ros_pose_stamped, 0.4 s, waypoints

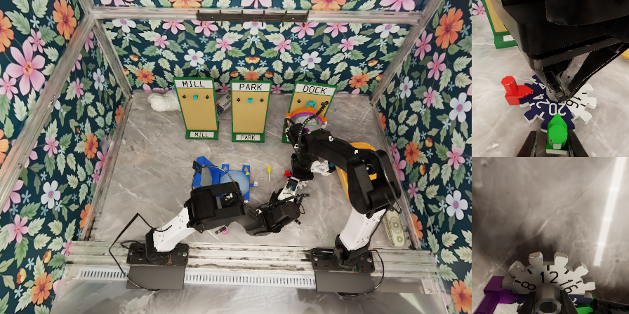R 287 -180 52, -1 -2 -100, -100 -3 1, 21. L 240 -152 41, 85 -42 -32, -45 -89 -1, 24. Camera -187 37 990, 51 2 -86, 3 -100 0
right_pose: {position: {x: 0.2868, y: -0.1795, z: 0.0523}, orientation: {x: 0.718, y: -0.696, z: 0.002, w: 0.010}}
right_gripper: {position: 0.0206}
left_pose: {position: {x: 0.2405, y: -0.1518, z: 0.0409}, orientation: {x: 0.791, y: -0.190, z: 0.567, w: 0.132}}
left_gripper: {position: 0.0239}

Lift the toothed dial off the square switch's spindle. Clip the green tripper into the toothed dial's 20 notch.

right_pose: {position: {x: 0.2882, y: -0.1783, z: 0.0525}, orientation: {x: 0.718, y: -0.696, z: 0.004, w: 0.006}}
right_gripper: {position: 0.0102}
left_pose: {position: {x: 0.2385, y: -0.1508, z: 0.0397}, orientation: {x: 0.789, y: -0.192, z: 0.569, w: 0.130}}
left_gripper: {position: 0.0362}
